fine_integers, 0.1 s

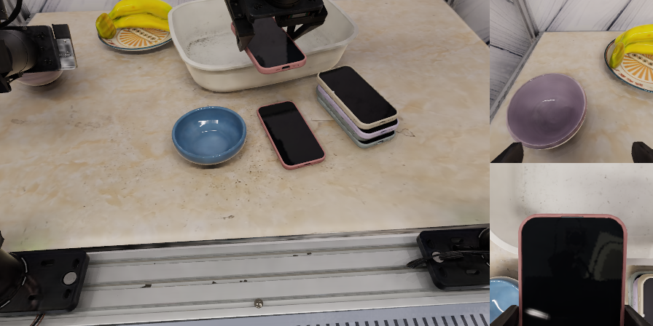R 320 -39 145, 36 14 -92, 28 -96 -3, 76. L 383 352 110, 88 20 -44, 18 -98 -8, 87. Camera -155 14 410, 65 -2 -76, -5 -100 -2
31992,-3924,14491,-29689,-4171,-5783,7565,38271,35243,11032,-25245,-1686,-15590,8720

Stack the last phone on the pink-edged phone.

27131,-6603,16471,-29573,-3476,-6703,6138,38281,35245,11055,-25238,-1685,-15600,8720
